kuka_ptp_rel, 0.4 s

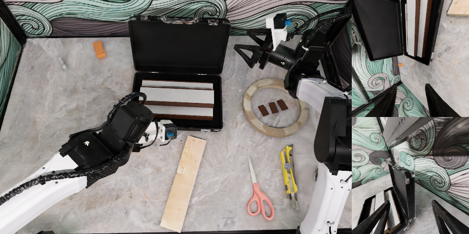R joints -4 131 88 37 -61 6, 575 -197 192, 54 84 -5, 82 -54 -18, 79. L joints -42 79 59 -30 -28 61, 321 116 191, 74 -4 -67, -67 4 -74, 53. Camera -1 7 840, 45 0 -89, 0 -100 0

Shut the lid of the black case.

R: GRIP(80.2)
L: GRIP(53.6)
